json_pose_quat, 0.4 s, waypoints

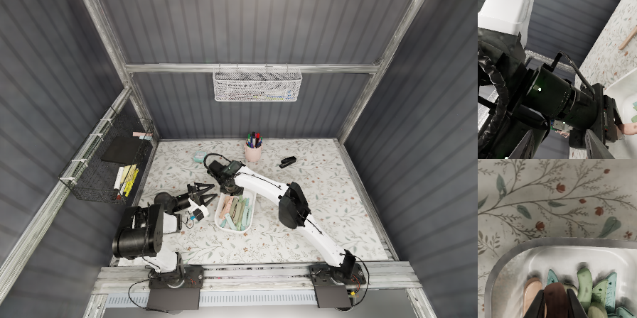R 351 89 65, 31 -6 -95, -16 -99 0, 18. L 271 169 198, 34 -94 6, -31 -17 -94, 46. Camera -129 68 880, 64 -1 -77, -2 -100 0
{"right": {"position": [0.351, 0.089, 0.065], "rotation": [0.015, 0.984, -0.080, 0.159], "gripper": 0.018}, "left": {"position": [0.271, 0.169, 0.198], "rotation": [0.003, 0.237, -0.644, 0.727], "gripper": 0.046}}

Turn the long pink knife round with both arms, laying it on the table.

{"right": {"position": [0.340, 0.077, 0.128], "rotation": [-0.133, 0.982, -0.078, 0.110], "gripper": 0.000}, "left": {"position": [0.270, 0.169, 0.198], "gripper": 0.045}}
